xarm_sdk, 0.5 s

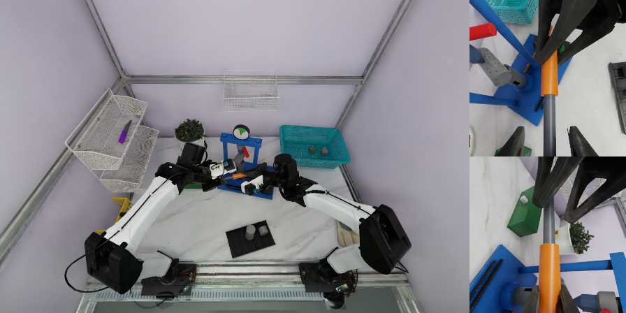R 319 12 218, 39 86 -34, 50 12 86, 18. L 294 98 235, 36 -62 -70, -93 -25 -26, 40. Camera -117 57 869, 63 -1 -77, -1 -100 0
right.set_servo_cartesian([319.0, 12.1, 218.4, 111.7, -22.4, 146.9])
right.set_gripper_position(164)
left.set_servo_cartesian([294.2, 98.2, 235.4, -159.4, -41.7, -89.3])
left.set_gripper_position(373)

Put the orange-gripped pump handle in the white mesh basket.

right.set_servo_cartesian([319.0, 11.7, 218.0, 111.9, -22.5, 146.8])
right.set_gripper_position(32)
left.set_servo_cartesian([298.6, 88.5, 220.5, -160.5, -41.2, -88.3])
left.set_gripper_position(365)
